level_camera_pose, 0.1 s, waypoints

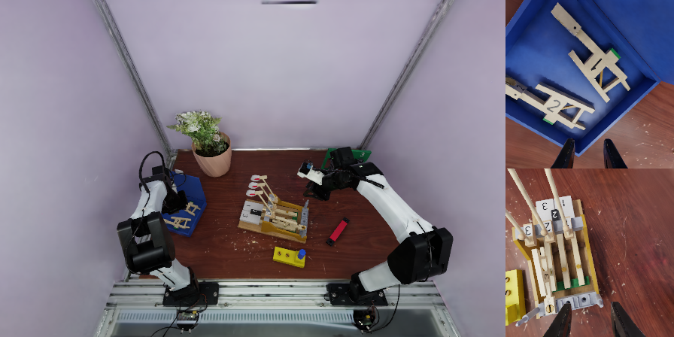R 209 670 447, -57 78 25, 42 1 91, 34. L -321 780 428, 6 99 16, 91 -12 39, 23. Camera 884, -1 77 64, 100 1 0
R552667362443578525542501591034 L420695357506599516591488539023

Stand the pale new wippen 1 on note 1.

R552668362444579526542501591034 L427703362505599513553486584022
